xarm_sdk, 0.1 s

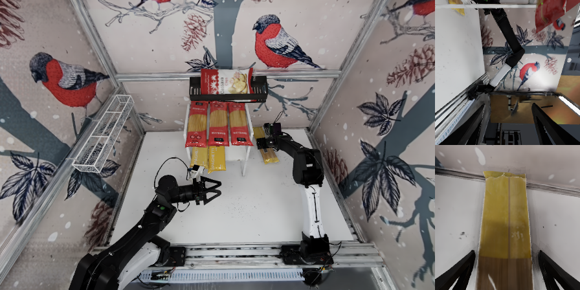R 614 -239 25, 61 10 -79, 17 -99 0, 94. L 185 63 272, 15 -99 -2, 1 -1 100, 70. Camera -118 58 900, 64 0 -77, -1 -100 -1
right.set_servo_cartesian([613.8, -238.6, 25.1, 179.7, -38.0, 9.7])
right.set_gripper_position(848)
left.set_servo_cartesian([184.7, 62.7, 272.2, 90.9, 0.4, 8.6])
left.set_gripper_position(636)

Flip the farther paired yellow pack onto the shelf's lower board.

right.set_servo_cartesian([616.1, -236.6, -0.2, 180.1, -36.4, 9.4])
right.set_gripper_position(813)
left.set_servo_cartesian([184.7, 62.7, 272.1, 90.9, 0.4, 8.6])
left.set_gripper_position(645)
